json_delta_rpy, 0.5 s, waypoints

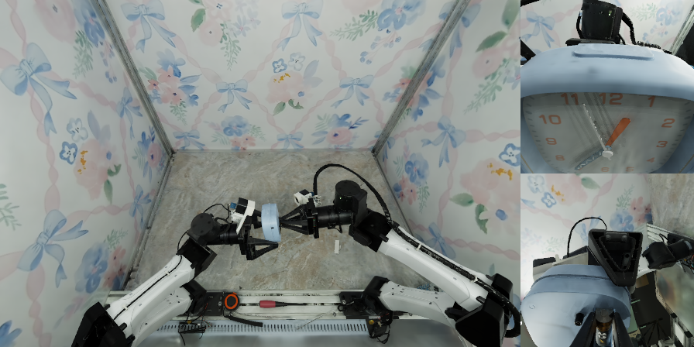R 156 6 316, -6 98 -18, -28 -19 -94, 13. L 132 41 306, 0 -99 11, -93 4 36, 90. Camera -122 73 875, 63 0 -77, 0 -100 0

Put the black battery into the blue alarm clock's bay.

{"right": {"position": {"x": 0.1, "y": -0.4, "z": -1.5}, "rotation": {"roll": -0.4, "pitch": 0.6, "yaw": -0.3}, "grip": 0.30}, "left": {"position": {"x": -3.6, "y": -0.2, "z": 1.1}, "rotation": {"roll": -0.1, "pitch": -0.5, "yaw": -1.5}, "grip": 0.53}}
